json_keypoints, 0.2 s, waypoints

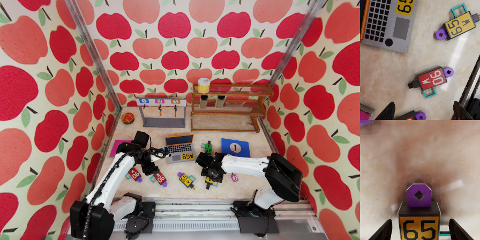R 170 -107 24, 16 -6 -99, -38 -93 -1, 70. L 186 205 142, 12 -35 -93, -94 -35 1, 70. Camera -131 77 889, 64 0 -77, -1 -100 0
{"right": {"points": [150.7, -99.7, 141.8, 186.4, -65.1, 23.8, 152.8, -148.2, 23.3]}, "left": {"points": [171.1, 247.6, 253.3, 143.9, 189.7, 142.3, 227.9, 221.1, 141.6]}}

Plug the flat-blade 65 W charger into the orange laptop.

{"right": {"points": [152.8, -98.8, 136.3, 188.7, -64.2, 18.2, 155.9, -147.9, 18.0]}, "left": {"points": [170.4, 246.8, 253.0, 144.7, 188.5, 141.8, 228.4, 220.8, 141.8]}}
